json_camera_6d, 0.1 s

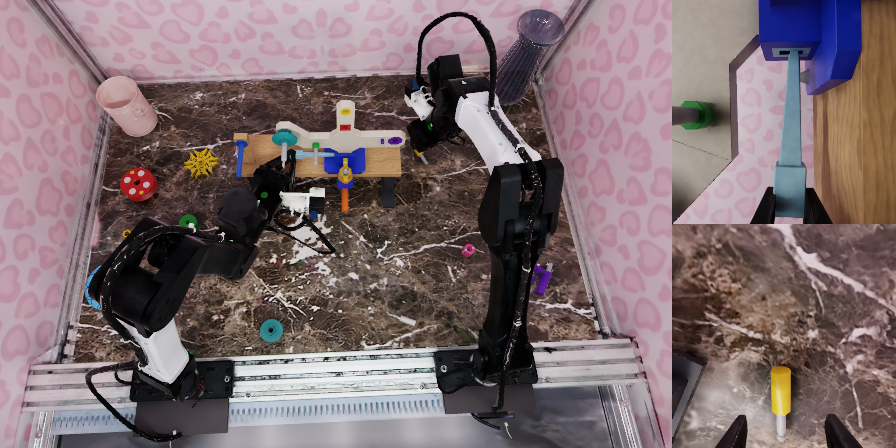R 207 -198 953, -11 14 98, 89 -42 16, 49. L -94 -139 841, 43 -83 36, -5 37 93, 17. Camera 879, 0 -34 -94
{"right": {"position": [0.207, -0.198, 0.953], "rotation": [-0.438, -0.896, 0.075, 0.892, -0.424, 0.158], "gripper": 0.049}, "left": {"position": [-0.094, -0.139, 0.841], "rotation": [0.903, 0.414, -0.116, -0.051, 0.370, 0.928], "gripper": 0.017}}

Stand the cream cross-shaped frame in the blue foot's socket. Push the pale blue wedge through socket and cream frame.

{"right": {"position": [0.207, -0.198, 0.953], "rotation": [-0.439, -0.895, 0.076, 0.892, -0.423, 0.158], "gripper": 0.049}, "left": {"position": [-0.083, -0.141, 0.840], "rotation": [0.897, 0.426, -0.121, -0.047, 0.364, 0.930], "gripper": 0.001}}
